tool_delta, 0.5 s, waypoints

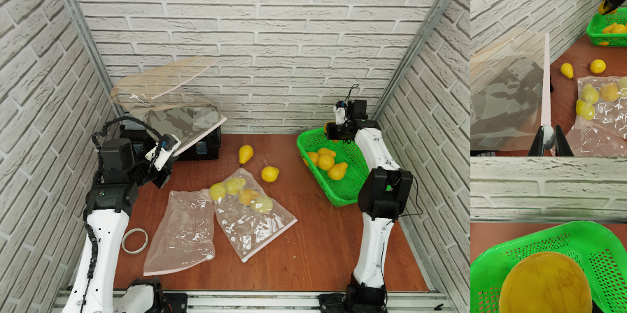R 411 736 728, -5 75 66, 100 2 4, 47. L -176 564 451, 47 42 78, 72 33 -61, 10. Camera 895, 1 78 63, 100 -1 0

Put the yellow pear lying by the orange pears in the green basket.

R489542533498504497489 L500500500500500500490
